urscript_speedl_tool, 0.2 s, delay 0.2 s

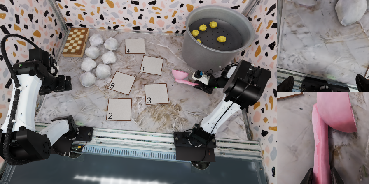R 336 820 467, -58 74 34, 36 -14 92, 28. L -365 674 362, -5 97 24, 98 0 19, 91. Camera 844, 0 89 46, 100 0 0

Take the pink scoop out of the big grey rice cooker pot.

speedl(in_tool([0.007, 0.002, 0.000, -0.01, 0.03, -0.02]), a=5) # right
rq_move(207) # right
speedl(in_tool([0.000, 0.000, 0.000, 0.00, 0.00, 0.00]), a=5) # left
rq_move(0) # left
